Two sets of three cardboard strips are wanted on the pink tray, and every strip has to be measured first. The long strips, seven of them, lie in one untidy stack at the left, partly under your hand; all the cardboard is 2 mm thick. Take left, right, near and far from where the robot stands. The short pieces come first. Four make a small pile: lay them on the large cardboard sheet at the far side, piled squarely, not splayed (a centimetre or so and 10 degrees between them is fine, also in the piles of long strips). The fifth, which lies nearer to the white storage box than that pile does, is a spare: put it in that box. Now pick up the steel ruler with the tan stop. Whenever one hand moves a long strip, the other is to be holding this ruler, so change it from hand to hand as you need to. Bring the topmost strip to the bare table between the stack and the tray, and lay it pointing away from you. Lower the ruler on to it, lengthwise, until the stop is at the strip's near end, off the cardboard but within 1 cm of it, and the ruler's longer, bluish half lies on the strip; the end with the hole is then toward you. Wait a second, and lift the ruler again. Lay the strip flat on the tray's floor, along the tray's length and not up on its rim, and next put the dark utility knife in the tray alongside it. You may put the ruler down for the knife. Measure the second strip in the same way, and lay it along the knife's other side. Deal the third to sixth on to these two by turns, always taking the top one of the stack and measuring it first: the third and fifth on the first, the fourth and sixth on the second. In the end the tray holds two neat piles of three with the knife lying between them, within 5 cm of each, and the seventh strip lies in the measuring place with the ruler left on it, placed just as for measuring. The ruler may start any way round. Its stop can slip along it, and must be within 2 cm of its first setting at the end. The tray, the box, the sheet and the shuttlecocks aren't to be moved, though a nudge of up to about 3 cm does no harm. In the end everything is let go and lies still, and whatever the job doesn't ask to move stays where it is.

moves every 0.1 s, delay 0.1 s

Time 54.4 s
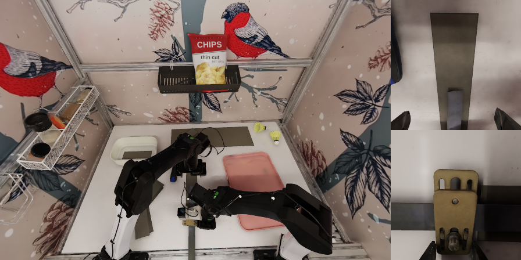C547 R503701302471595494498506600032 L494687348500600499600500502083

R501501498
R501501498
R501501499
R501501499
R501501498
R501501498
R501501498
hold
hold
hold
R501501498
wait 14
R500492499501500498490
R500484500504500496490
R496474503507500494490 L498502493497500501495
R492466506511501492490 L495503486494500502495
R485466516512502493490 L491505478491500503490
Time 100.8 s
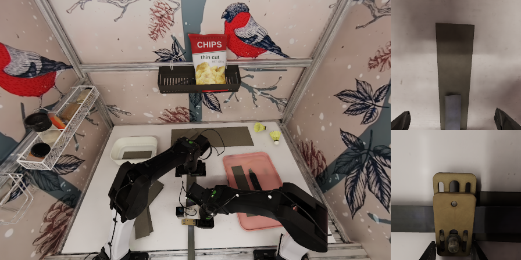C547 R502701302471596494499506600032 L494687349499600509600500502082

hold
hold
hold
hold
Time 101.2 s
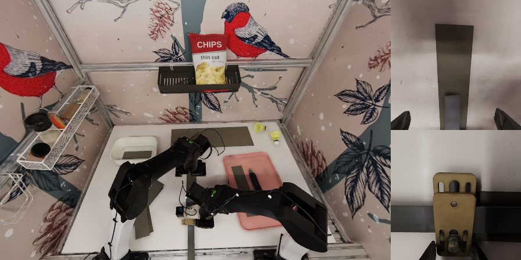C547 R502701302471596493499507600032 L494687349500600509600500502082

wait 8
R500493499501500499490 L498501494497500501500
R500485500504499497490 L496502489494499502500
R497475502508499495490 L494503482490499503490
R494468507512500493490 L491504475487499503490
R487469511513500493490 L489505471485499504488
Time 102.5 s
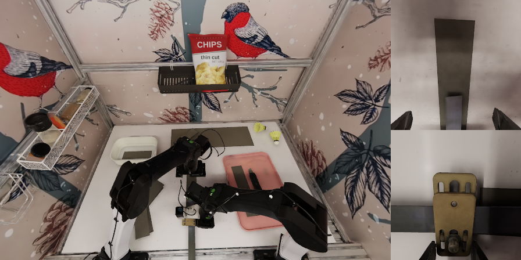C547 R502698301475596492498508600032 L494688347499600505600501502076

R486475516511501492490 L488505468484499504493
R490486517509502492490 L487506467483498505490
R494492515507502492490 L487506466483498505494
R497493511507502494490 L486506465483498505491
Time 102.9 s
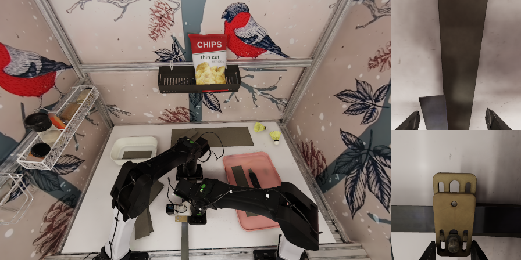C547 R496691303480598496497504600032 L492689341497600493600503502062

R496492510507502496490 L485506465482498506494
R497492509508501498490 L485506467484498506493
R498493509508501498490 L486506470485498506500
R498494509508501499490 L488505476489498505500
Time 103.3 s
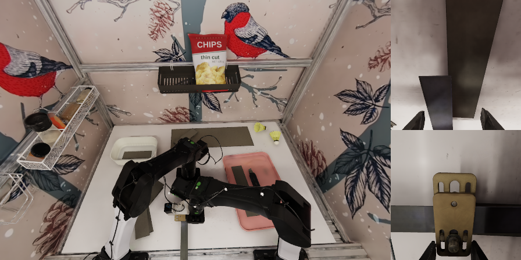C547 R495691304484599495498504600032 L490689335495598482600506502053

R497494509508501500490 L490504481491499504500
R497494509508501500490 L491503485493499504500
R496494509508501500490 L491503486494499504500
R496494508507501501490 L491503487494499504500
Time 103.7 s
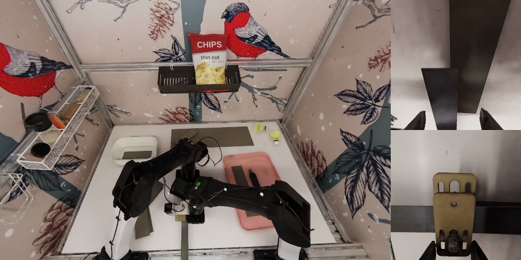C547 R496691304486599497498502600032 L489690333494597478600506502052

R497495507505501501490 L491503488495499504500
R499497505504500501490 L493502489496499503500
R498496504 L495501493497499502500
R497496502 L498500496
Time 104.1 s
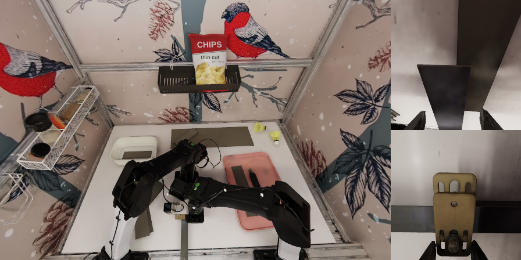C547 R495690306486599501498499600032 L488691330492596474600509502052

R498497501
R498497500
R499497499
R499497499
